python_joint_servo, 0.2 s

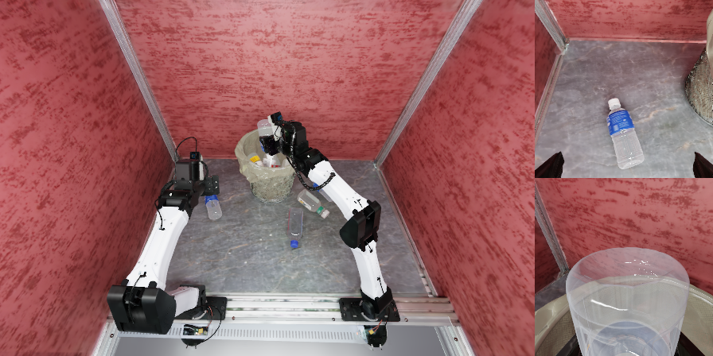R joints 34 128 134 -21 0 1, 542 62 347, 80 53 -27, 55 -83 -1, 58. L joints -2 71 70 -38 -6 -3, 369 303 273, 77 7 -63, 6 -100 -3, 87. Camera -126 68 903, 63 -1 -77, 1 -100 1
right.servo_j([0.591, 2.237, 2.338, -0.366, 0.000, 0.018])
right.gripper.move(0.058)
left.servo_j([-0.042, 1.245, 1.219, -0.656, -0.104, -0.058])
left.gripper.move(0.087)

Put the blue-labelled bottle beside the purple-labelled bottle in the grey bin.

right.servo_j([0.595, 2.273, 2.305, -0.329, -0.005, 0.016])
right.gripper.move(0.055)
left.servo_j([-0.146, 1.241, 1.237, -0.747, -0.196, -0.136])
left.gripper.move(0.088)
